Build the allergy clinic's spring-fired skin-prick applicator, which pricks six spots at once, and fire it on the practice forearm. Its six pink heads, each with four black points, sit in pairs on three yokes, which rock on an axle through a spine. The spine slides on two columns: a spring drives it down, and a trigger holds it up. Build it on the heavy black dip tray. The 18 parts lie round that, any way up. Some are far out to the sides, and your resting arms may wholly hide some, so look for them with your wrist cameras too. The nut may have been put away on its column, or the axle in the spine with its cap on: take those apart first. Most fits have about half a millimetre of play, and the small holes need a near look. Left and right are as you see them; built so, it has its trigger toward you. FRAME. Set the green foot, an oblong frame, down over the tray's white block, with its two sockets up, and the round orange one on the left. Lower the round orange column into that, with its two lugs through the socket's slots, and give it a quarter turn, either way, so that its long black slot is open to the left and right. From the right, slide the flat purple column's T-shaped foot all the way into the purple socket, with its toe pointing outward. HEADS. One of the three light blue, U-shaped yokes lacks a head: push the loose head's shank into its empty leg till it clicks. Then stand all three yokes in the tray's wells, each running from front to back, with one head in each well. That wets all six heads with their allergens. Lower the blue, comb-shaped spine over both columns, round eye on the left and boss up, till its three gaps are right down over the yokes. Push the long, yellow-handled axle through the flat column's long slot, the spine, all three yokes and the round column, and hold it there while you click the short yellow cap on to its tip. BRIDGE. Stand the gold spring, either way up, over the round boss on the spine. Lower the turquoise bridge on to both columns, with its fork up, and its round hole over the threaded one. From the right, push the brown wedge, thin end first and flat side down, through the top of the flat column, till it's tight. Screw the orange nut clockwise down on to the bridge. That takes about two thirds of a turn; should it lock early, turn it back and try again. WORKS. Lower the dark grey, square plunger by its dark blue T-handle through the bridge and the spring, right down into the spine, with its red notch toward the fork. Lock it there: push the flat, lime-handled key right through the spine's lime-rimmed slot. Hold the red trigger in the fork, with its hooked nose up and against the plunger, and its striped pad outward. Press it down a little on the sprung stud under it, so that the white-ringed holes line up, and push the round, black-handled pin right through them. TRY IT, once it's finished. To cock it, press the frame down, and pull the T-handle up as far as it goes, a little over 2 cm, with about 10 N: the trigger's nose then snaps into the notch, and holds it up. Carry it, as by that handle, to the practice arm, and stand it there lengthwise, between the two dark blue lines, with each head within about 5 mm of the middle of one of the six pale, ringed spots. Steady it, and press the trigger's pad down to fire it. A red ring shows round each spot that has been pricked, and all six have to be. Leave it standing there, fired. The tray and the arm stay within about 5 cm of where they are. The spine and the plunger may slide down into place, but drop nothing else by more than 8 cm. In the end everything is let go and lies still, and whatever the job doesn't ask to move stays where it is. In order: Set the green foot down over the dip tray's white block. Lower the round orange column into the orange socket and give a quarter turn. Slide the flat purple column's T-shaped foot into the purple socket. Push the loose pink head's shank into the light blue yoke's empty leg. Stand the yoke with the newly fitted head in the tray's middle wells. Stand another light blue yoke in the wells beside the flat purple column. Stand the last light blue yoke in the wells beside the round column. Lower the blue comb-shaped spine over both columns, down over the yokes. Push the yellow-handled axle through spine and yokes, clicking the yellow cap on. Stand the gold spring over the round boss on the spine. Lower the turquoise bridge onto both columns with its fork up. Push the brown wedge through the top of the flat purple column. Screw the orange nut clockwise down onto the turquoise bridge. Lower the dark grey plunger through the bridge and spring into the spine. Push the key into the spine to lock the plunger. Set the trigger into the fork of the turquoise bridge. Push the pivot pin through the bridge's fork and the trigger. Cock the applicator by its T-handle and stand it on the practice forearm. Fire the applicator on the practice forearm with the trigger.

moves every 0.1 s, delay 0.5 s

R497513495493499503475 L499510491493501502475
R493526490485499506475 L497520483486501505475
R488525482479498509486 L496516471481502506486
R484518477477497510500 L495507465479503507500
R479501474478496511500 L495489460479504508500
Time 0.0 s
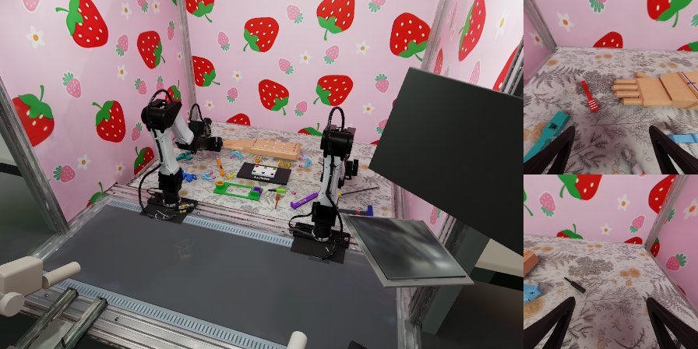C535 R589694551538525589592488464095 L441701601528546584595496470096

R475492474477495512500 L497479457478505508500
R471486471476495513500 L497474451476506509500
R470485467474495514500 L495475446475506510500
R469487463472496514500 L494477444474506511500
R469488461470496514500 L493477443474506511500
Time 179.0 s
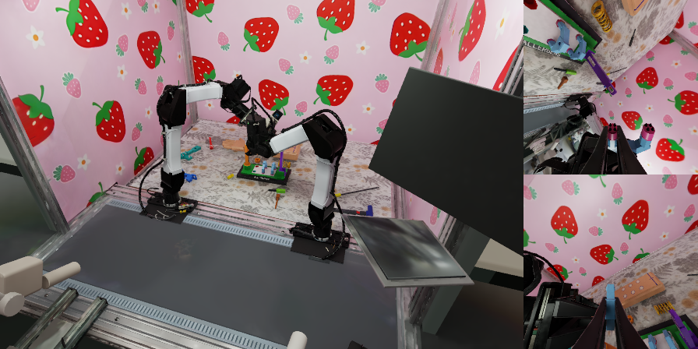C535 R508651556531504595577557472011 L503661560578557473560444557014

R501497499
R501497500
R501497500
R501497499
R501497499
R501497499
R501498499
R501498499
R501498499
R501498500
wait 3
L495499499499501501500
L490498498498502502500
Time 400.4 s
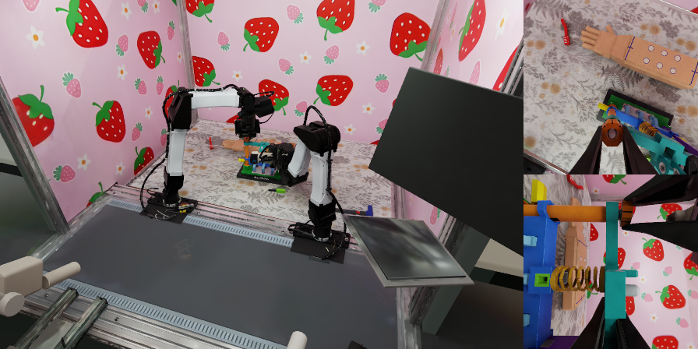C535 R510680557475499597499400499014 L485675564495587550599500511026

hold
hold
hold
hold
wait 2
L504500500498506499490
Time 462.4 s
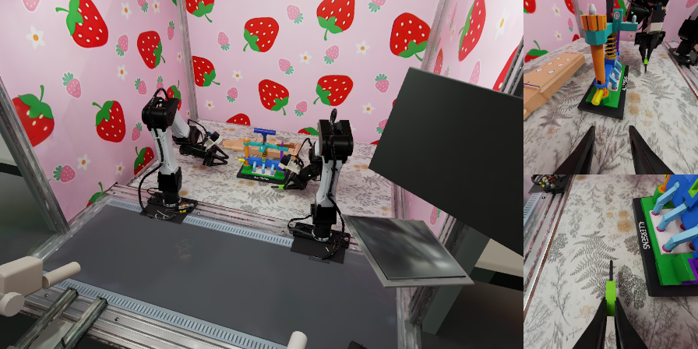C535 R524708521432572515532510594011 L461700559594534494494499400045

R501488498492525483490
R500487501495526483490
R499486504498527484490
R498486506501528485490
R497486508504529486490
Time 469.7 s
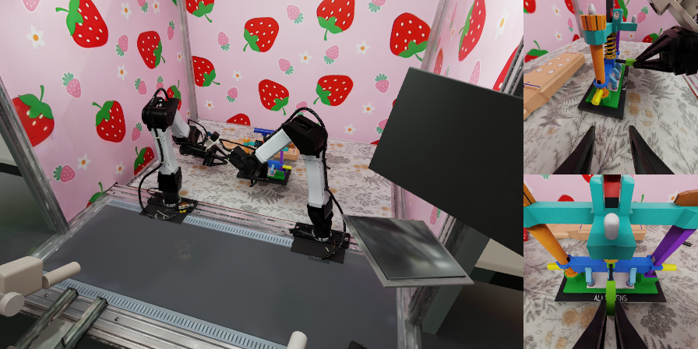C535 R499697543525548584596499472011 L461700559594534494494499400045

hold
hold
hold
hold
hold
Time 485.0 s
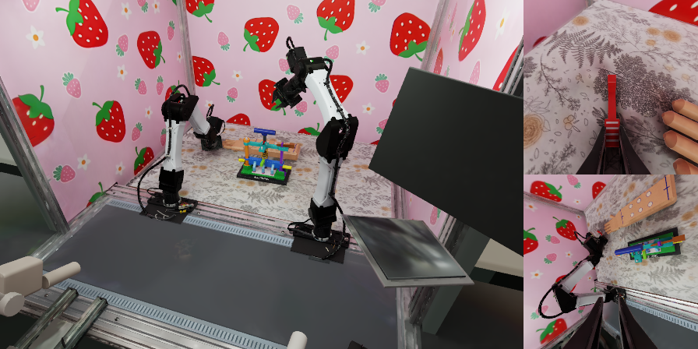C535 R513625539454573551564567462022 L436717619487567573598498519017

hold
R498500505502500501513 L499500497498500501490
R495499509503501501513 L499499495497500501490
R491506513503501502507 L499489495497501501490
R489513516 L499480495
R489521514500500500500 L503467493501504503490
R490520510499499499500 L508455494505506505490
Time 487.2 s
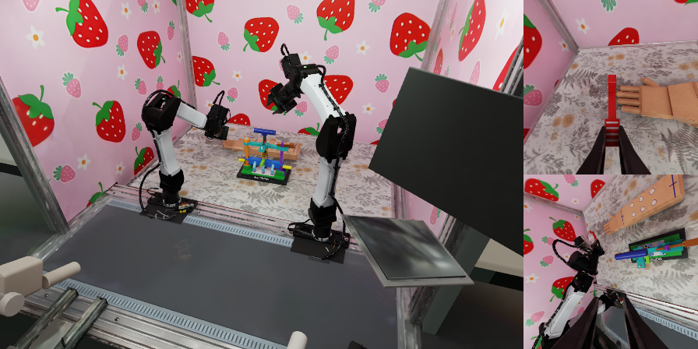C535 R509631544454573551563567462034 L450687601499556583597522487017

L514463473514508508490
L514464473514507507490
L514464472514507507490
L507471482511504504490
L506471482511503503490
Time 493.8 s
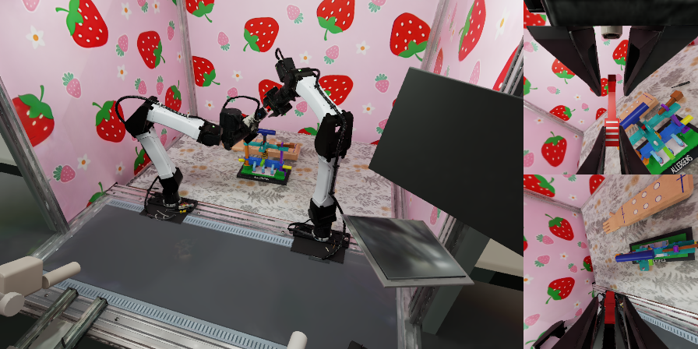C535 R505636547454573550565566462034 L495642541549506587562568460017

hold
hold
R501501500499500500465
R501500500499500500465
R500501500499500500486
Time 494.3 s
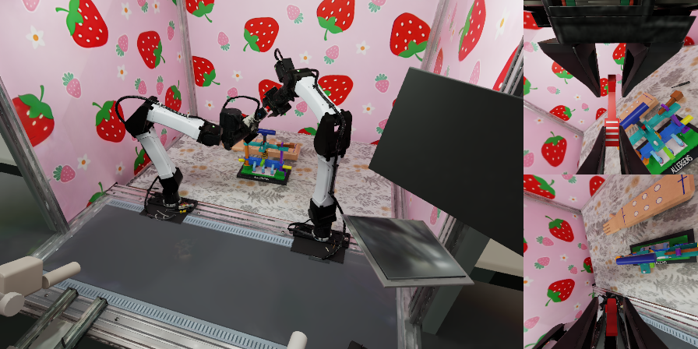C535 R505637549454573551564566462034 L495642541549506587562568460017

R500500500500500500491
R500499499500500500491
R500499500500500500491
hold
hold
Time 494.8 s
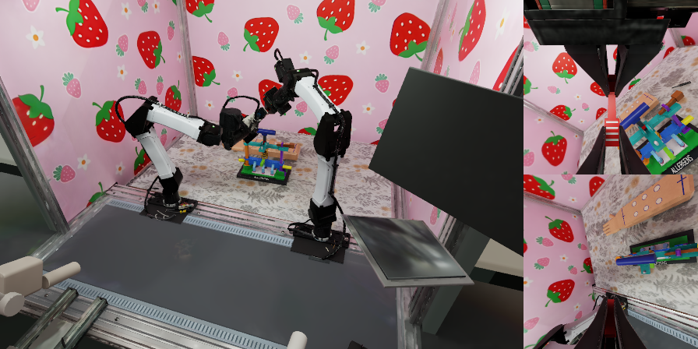C535 R505637549455573551564566462009 L495642541549506587562567460017

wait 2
L501500500501500500524
L501500500501500500524
L501500500500500500519
R501497499 L501497500
R501497498 L501497500
R501498498 L501497500
R501498498 L501497500
R501498498 L501497500
R501498498 L501497500
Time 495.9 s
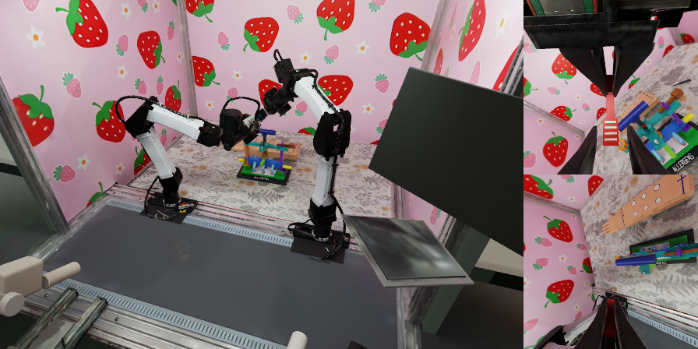C535 R505637549455574550564566461009 L495643541549507587561569460039

R501498498 L501497500
R501498498
R500498498
R500498498
R501498499
hold
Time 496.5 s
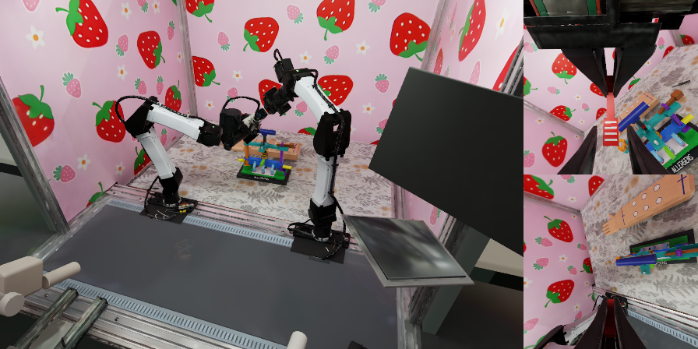C535 R505637549455574550564566461009 L495643541549506587562568460039

hold
hold
hold
L496501498500498500500
L492501497500497501500
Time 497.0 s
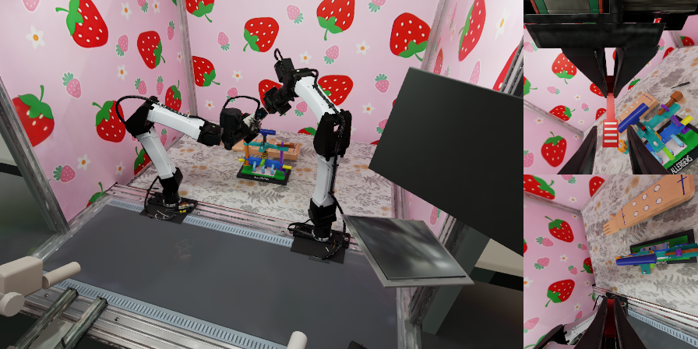C535 R505637549455573551564566462009 L496642541549506587562568460039

L489499489500498500500
L487497482500500499500
L491492480501506495500
L494489483501511492500
L495492494505514491505
R500500501500501501491 L497492499508517489505
R502501499 L496493502513517488500
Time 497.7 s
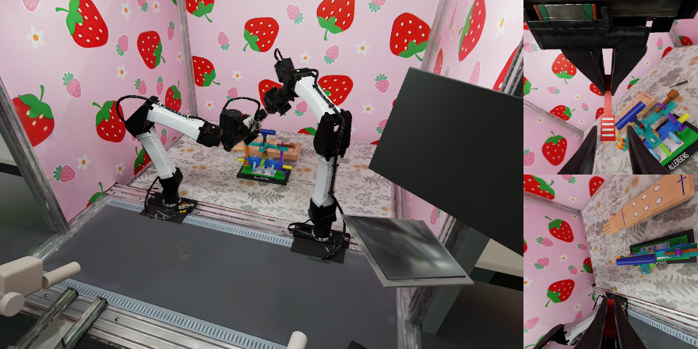C535 R505637549455573551564566461010 L495642537550507586561568459039

R503503497 L496490503516517486500
R502503497 L495488501518515486500
R501503499 L494486500520514485500
R499502502 L493487499519512486500
R499503502 L494492499519509489500
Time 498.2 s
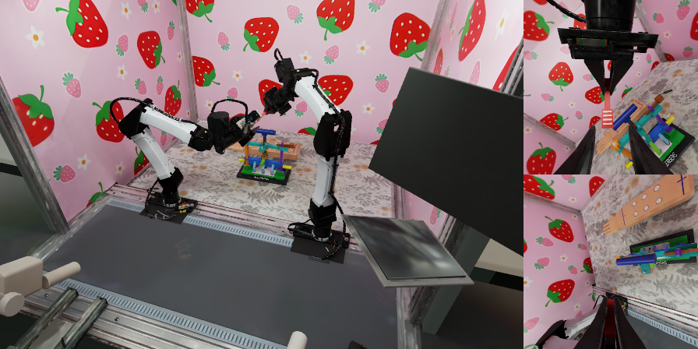C535 R505637549455573551564566461010 L493642534563498578560564453044

R499503502 L495492497514507492500
R499503502 L496493497510505494500
R499502502 L495495498507503496500
L496502500506501499500
L497509502505500501500
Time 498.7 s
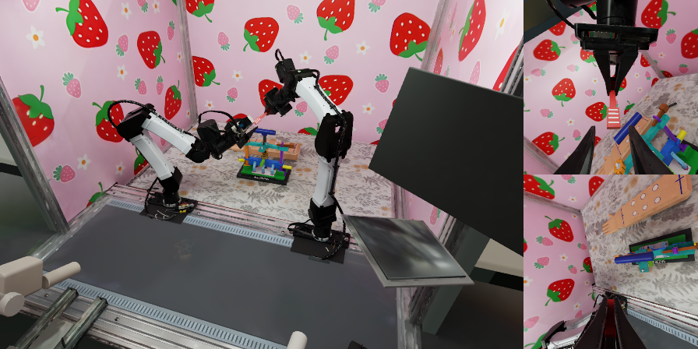C535 R506637547455573551564566462010 L492643537571479567561566456044

L497511503504500502500
L496509503504500502500
L495505502503500501500
L496503501
L496503500
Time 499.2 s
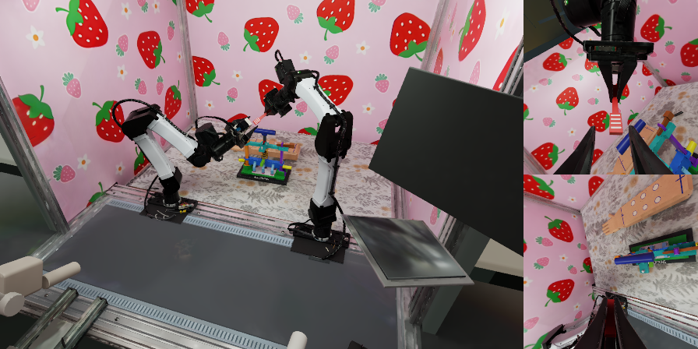C535 R505637548455573551564567461010 L492643537573470561562567459044

L496504500
L496504501
L497503501
L498501500
hold
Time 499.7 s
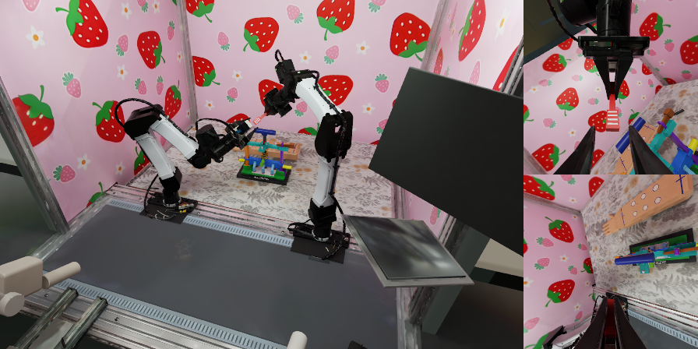C535 R506637548455573551564567461010 L492644537573469561562567460044

hold
hold
hold
L503499501
L507498503500502500500
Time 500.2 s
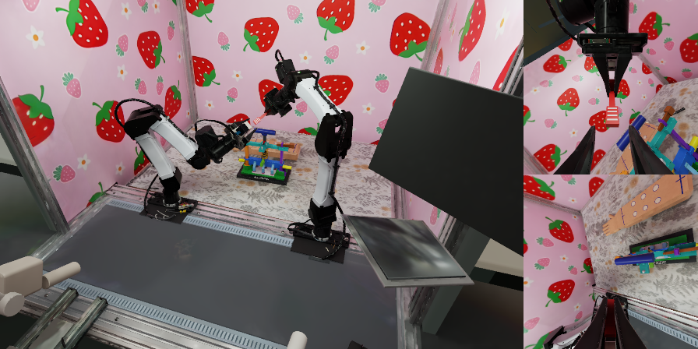C535 R506637548455573551564567461010 L491645538573469561561569461044

L511497506
L513495509
L514492508
L513492507499501499500
L510495504
L509496505
L508497506498500500500
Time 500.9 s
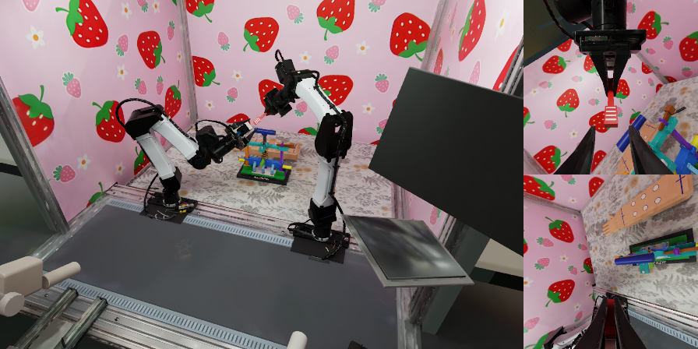C535 R506637548455573551564567461010 L493645539574469560560570462044

L509495508
L509495507498499499500
L508497505
L506498503
L504497503
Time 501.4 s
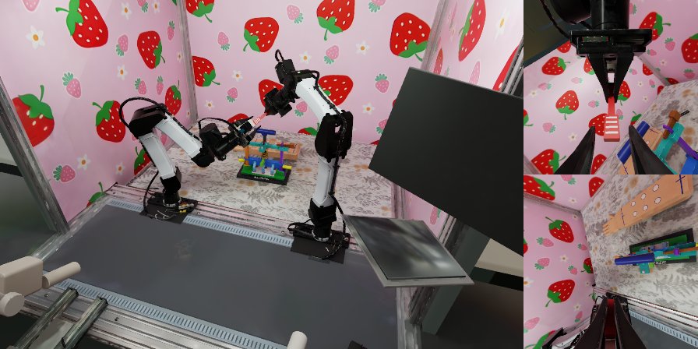C535 R506637548455573551564567461010 L495643541574468560561569462044

L503496503
L503496503
L503496502
L502497502
L501500502
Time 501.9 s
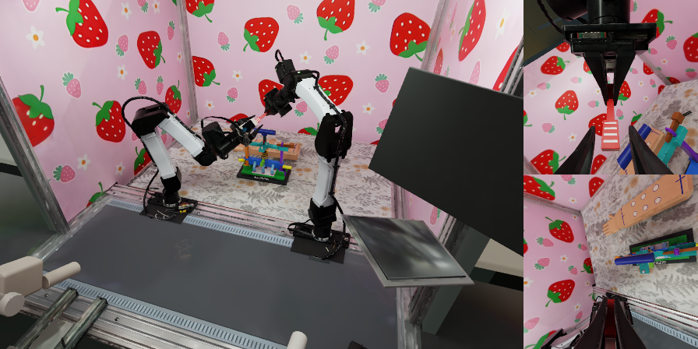C535 R506637548455573551564567461010 L497643542573469560561570462044

L501502502
L500502501
hold
L500501501500499501460
L500500500500500500460
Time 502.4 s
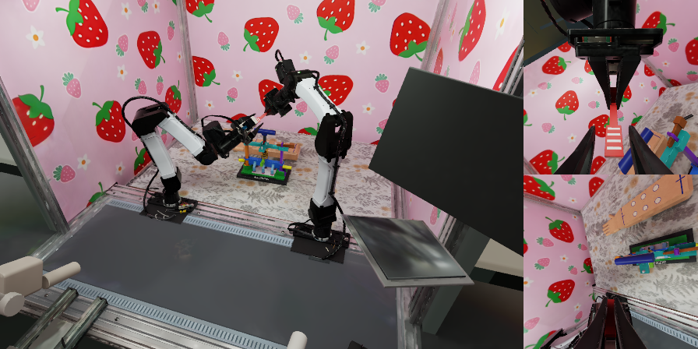C535 R506637548455573551564567461010 L497642542573468560562568461044

L500500500500500500478
L499500500500500500484
L500500500500500500484
L500500500500500500484
hold
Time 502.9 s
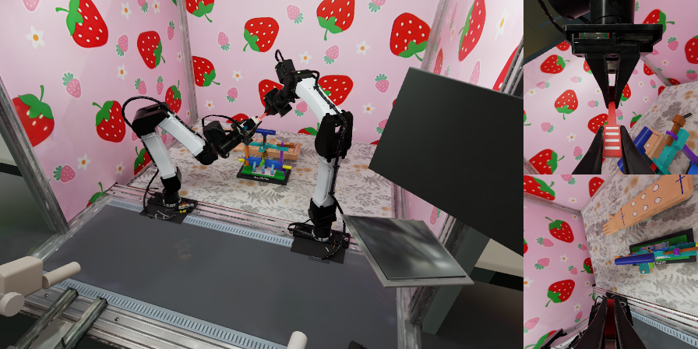C535 R506637548455573551564567461010 L498642543573469561562568461017

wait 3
R500500500500500500524
R500500500500500501524
R500500500500500501519
hold
hold
R499499500
hold
R499498501
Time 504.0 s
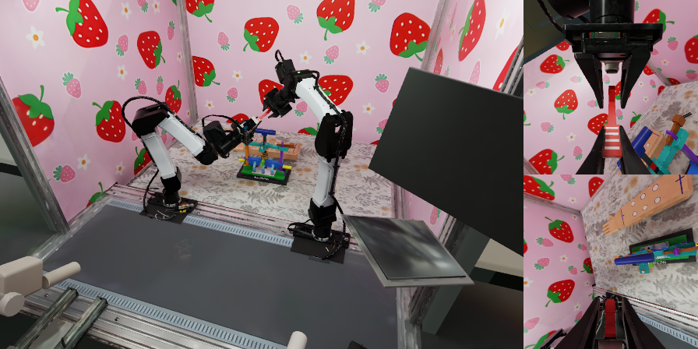C535 R506638548455573551564567461032 L498642543573469561562568461017

R499498502
R499498502
R499498502
hold
hold
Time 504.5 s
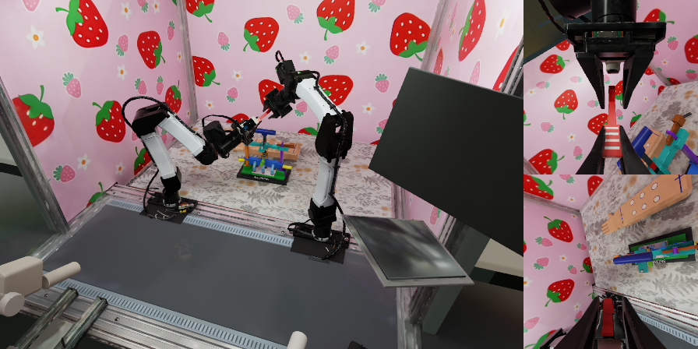C535 R506638548454573550564567461032 L498642543573469561562568461017

R500500501
R500501500 L500499501
L500499501
hold
hold
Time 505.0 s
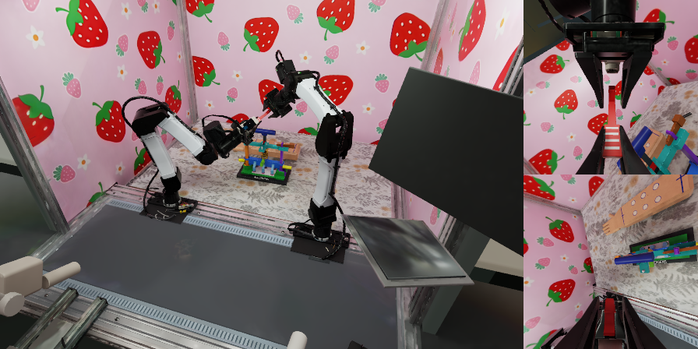C535 R506637548454573551563567461032 L498642543573469561562568461017

hold
R500502499 L496501497500500500490
L491502495500499501490
R503500495498500499500 L481507489500500503490
R505500491497499498500 L471513484499501505490
R509492487498498498500 L466514488500502505490
R511483485501497499500 L465511495500502505490
R515481493507493497500 L478511500500502505490
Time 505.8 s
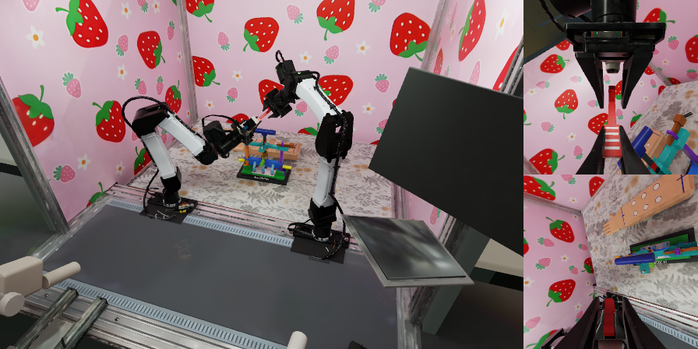C535 R506638548454573551563567461032 L497642543573469561562568461017

R516484499511488495500 L492513499500502506490
R520502507512486492494 L504517497499503507490
R522518512511484490494 L505518497499503506490
R519524512509485490500 L504516497499502505490
R518525514509484490500 L502511497500502503490
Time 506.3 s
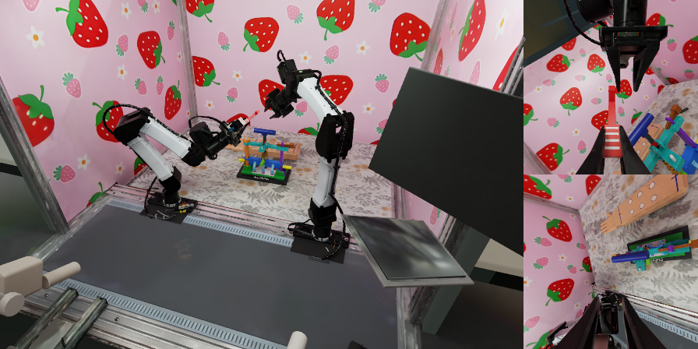C535 R508636546454574550564566461032 L485641540573468560562567461017

R518522516511484490500 L501508498
R521525517511484489500 L501505498
R513516512509487492500 L501503499
R512516512509486492500
R515519514509485492500
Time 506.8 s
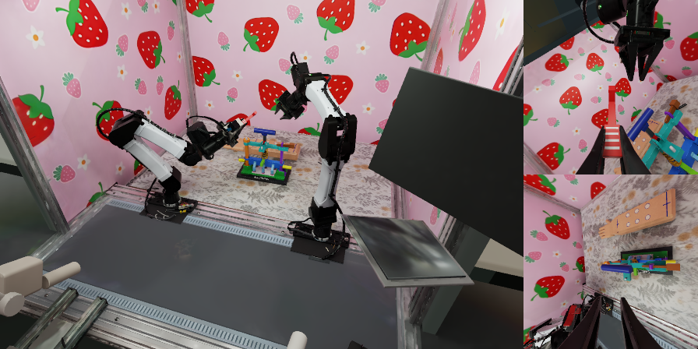C535 R519642549455573551574563476027 L484644540575471560559570460017

R521529517509485491500
R516524514506488493500 L499498500
R514526515506486492500 L499498500
R516528517507485492500 L499498500
R521535518507485491500 L499498500
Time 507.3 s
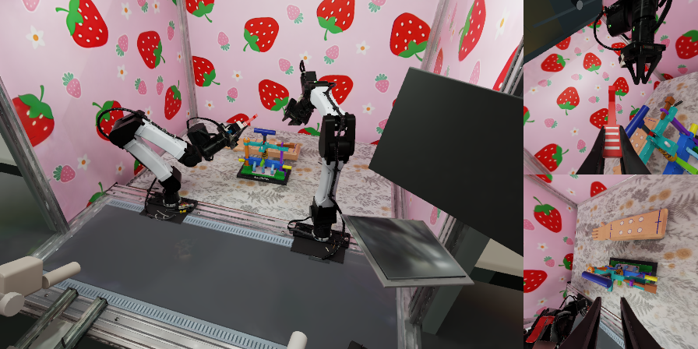C535 R527650554456573552582556491027 L484646539576472559557571459017

R516530515505488493500 L499498500
R515528514506486493500 L499498500
R516528515508485493500 L499498500
R522534517508484492500 L499498500
R516530513505487493500 L499498500
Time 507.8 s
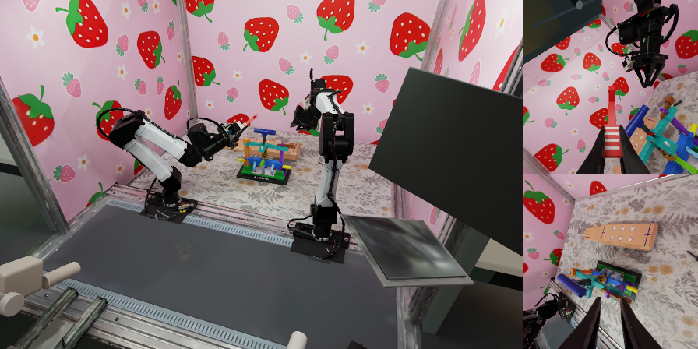C535 R536658558457573553587548503027 L484646539576472559557571459017

R515529513506486493500 L499498500
R516529512507485493500
R521535514508484492500
R517530510505487494500
R515530509505486494500
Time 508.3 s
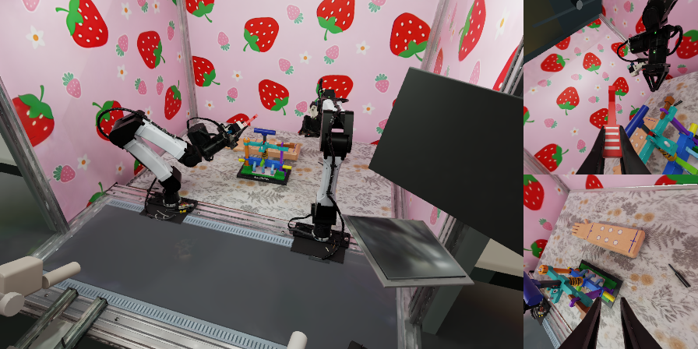C535 R547671564459574553591538518027 L484646539576472559557571459017

R516530510507484494500
R520534510508484494500
R524540509507484493500
R523540507508483493500
R518534507508484494500
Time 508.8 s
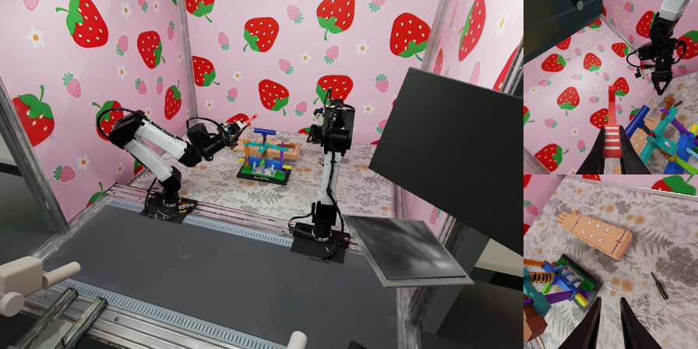C535 R554680567460574553591528530027 L484645539576472559558571459017

R519534505508484494500
R518534505508484494500
R514530503507486496500
R512528501506488497500 L491501503500498500490
R508524500505489498500 L485501505
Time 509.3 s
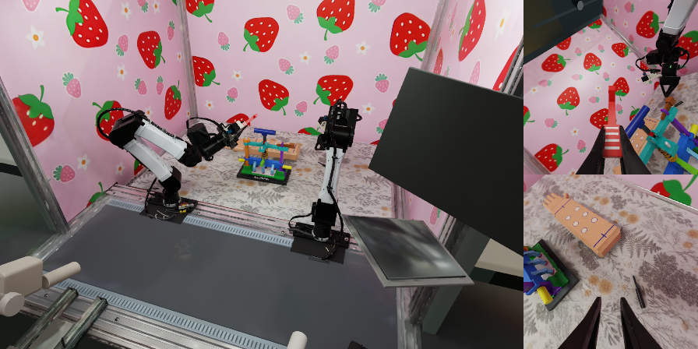C535 R566692571460574554588514546027 L484645539576472559558571459017

R507523499504490499500 L481503507500497500490
R505523498502492500500 L485507507499497502490
R500519498501493501500 L494512504499498505490
R498517497500495502500 L497513501499500505490
R497517496499496504500 L497512499499500504490
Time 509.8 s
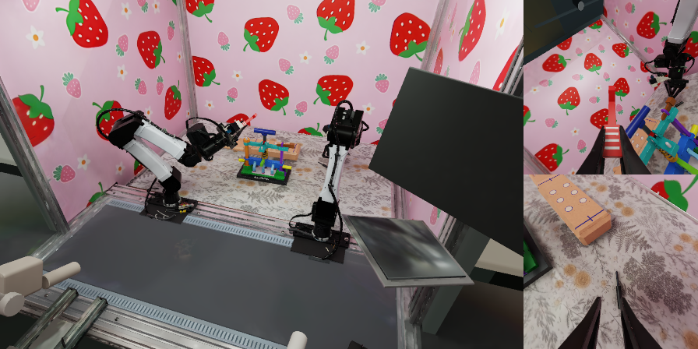C535 R574700572460572556582502556027 L483644539575471559559570459017

R499519494497497504500 L496511498499500504490
R499520494497497505500 L496510498499500503490
R499520494497497504500 L495510498499500503490
R497518494497497504500 L496511498499500504490
R496516494497497505500 L499511499499500504490
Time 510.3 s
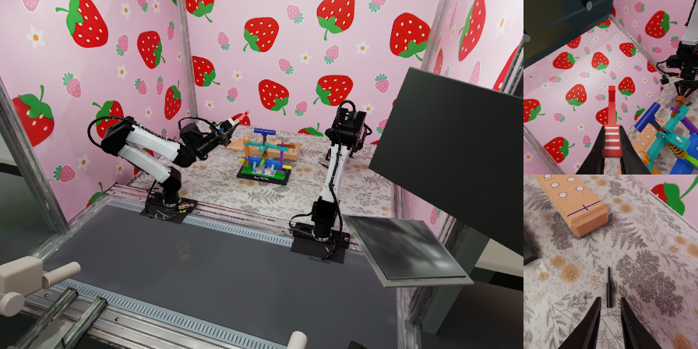C535 R578704573460571558579495561027 L476643541572467561563567461017

R494514494496497505500 L502510500499500504490
R493513495496497505500 L504510501499500505490
R492513495496497505500 L505511501499500505490
R492512495496498505500 L505511501499500505490
R493510495496498505500 L504510501499500505490
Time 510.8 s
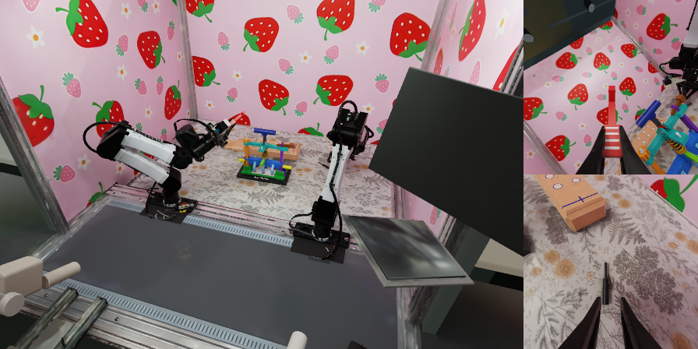C535 R581707572460571558579494561027 L472642540571465560565566462017

R495504497498499503500 L504509501499500504490
R497501499 L503507501499500503490
L502504500
hold
hold
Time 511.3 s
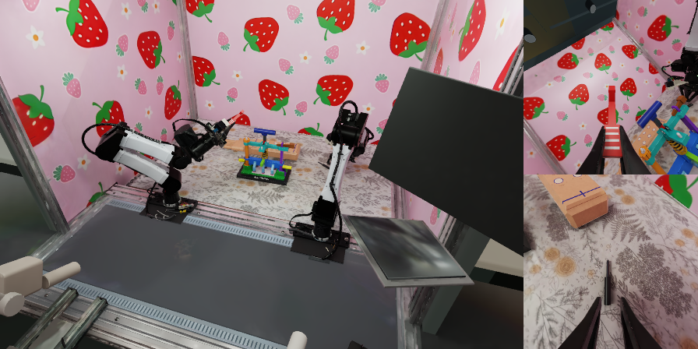C535 R580709572458571556578497563027 L472643540572465560564566461017

hold
hold
hold
R500501500
hold
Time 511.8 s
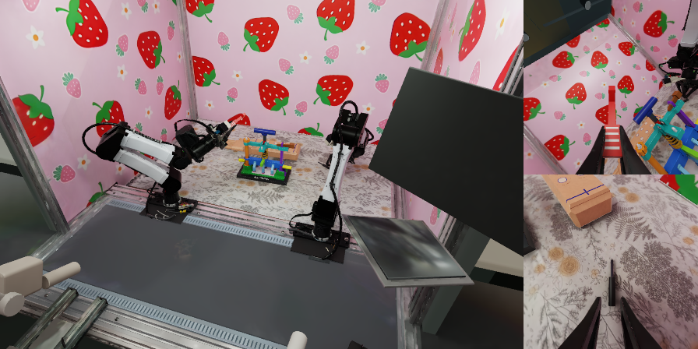C535 R579710571456571555578500563027 L473645540573469561562568461017

R499501500
hold
R499501501
hold
R500502501
R500504506501501499500
R500506511502501499500
R497510512
R495511512
R495508511
R496507510
R498505507
R498507505500501499500
R497508504
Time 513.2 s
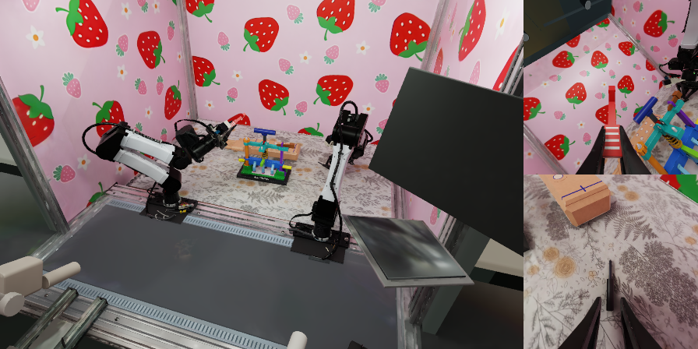C535 R578713572455570555578499563027 L473645540573469561562568461017

R496511504498500499500
R495510503
R497507503
R500503503
R502501503
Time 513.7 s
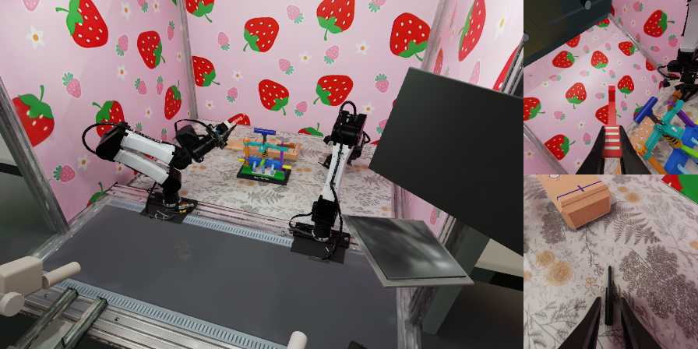C535 R577714575455570556577499564027 L473645540573469561562568461017

R502501503
R502501503
R502501503
R502501503
R502501503
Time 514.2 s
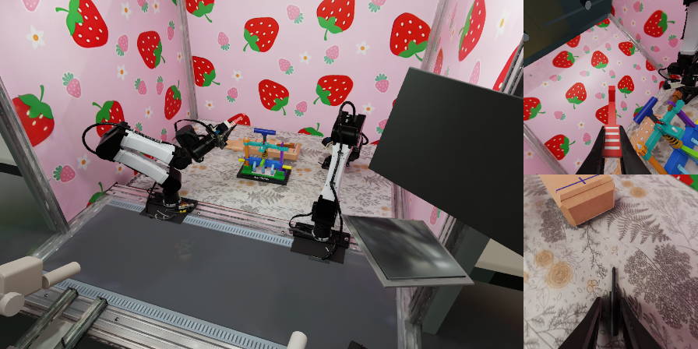C535 R575717575454570554576500564027 L473645540573468561562568461017

R501501502
hold
R501500501500500500473
R501500500500500500473
R500500500500500500491
R500501499500500500491
R500500499500500501491
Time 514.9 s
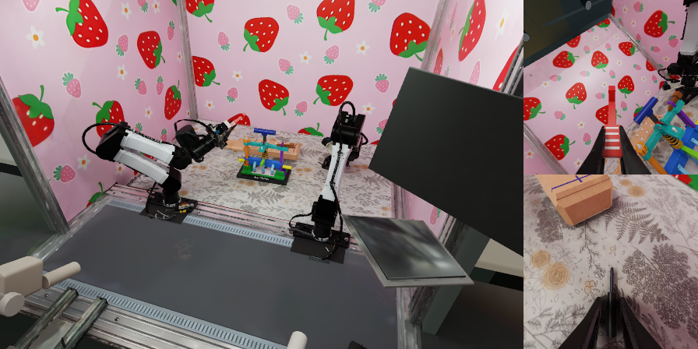C535 R575717575456571555577499564027 L473645540573468561562568461017

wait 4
R499498497498500501491 L500505502496499501490
R498496495497500501491 L501510505492498501490
R497486495497500501491 L504513506486497501490
R497476494 L506515506481497501490
R494463491499499499491 L509514505477496501490
R491450489502498498491 L509512505475495499490
